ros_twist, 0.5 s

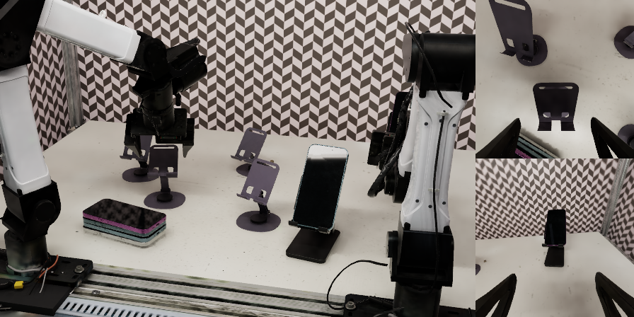R 378 -294 137, 100 -1 -9, -2 -100 -7, 98. L 300 177 112, 46 14 -88, 26 -97 -2, 84. Camera -780 -223 562, 90 21 -38, 22 -97 0

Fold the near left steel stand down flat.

right_twist: {linear: {x: 0.000, y: 0.000, z: 0.000}, angular: {x: 0.00, y: 0.00, z: 0.00}}
right_gripper: {position: 0.098}
left_twist: {linear: {x: 0.016, y: 0.002, z: -0.034}, angular: {x: 0.00, y: 0.00, z: 0.00}}
left_gripper: {position: 0.084}
